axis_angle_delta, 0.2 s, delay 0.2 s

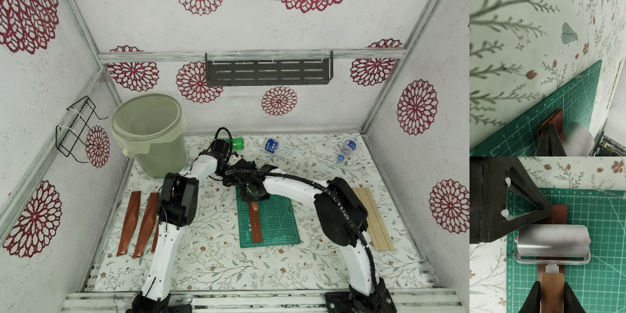R 382 -21 52, 36 0 -93, 2 -100 0, 23. L 468 -6 20, -3 -71 -70, -9 -70 71, 0. Camera -104 68 878, 64 -3 -77, -7 -100 -2

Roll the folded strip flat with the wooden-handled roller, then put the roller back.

right position: -4.3 -1.9 4.1; rotation: 0.25 -0.06 0.97 5.2; gripper: 0.0
left position: -0.1 0.0 2.4; rotation: 0.53 0.82 -0.21 2.0
